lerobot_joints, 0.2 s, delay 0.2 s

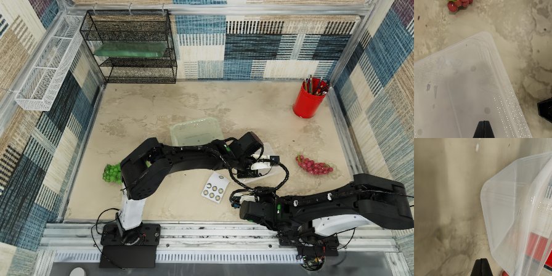R joints 81 69 17 -21 51 -21, 158 -154 38, 79 5 -61, 61 4 79, 0. L joints -62 110 77 -20 4 33, 222 -138 89, 20 -56 -80, -97 2 -25, 0. Camera -186 28 925, 54 2 -84, 1 -100 -1
{"right_j1.pos": 80.8, "right_j2.pos": 69.1, "right_j3.pos": 16.5, "right_j4.pos": -20.5, "right_j5.pos": 51.0, "right_j6.pos": -21.3, "right_grip.pos": 0, "left_j1.pos": -62.3, "left_j2.pos": 110.3, "left_j3.pos": 77.1, "left_j4.pos": -19.9, "left_j5.pos": 4.5, "left_j6.pos": 32.6, "left_grip.pos": 0}

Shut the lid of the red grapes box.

{"right_j1.pos": 82.7, "right_j2.pos": 69.1, "right_j3.pos": 17.2, "right_j4.pos": -24.4, "right_j5.pos": 52.9, "right_j6.pos": -17.7, "right_grip.pos": 0, "left_j1.pos": -62.2, "left_j2.pos": 107.9, "left_j3.pos": 81.1, "left_j4.pos": -28.1, "left_j5.pos": 4.6, "left_j6.pos": 32.7, "left_grip.pos": 0}
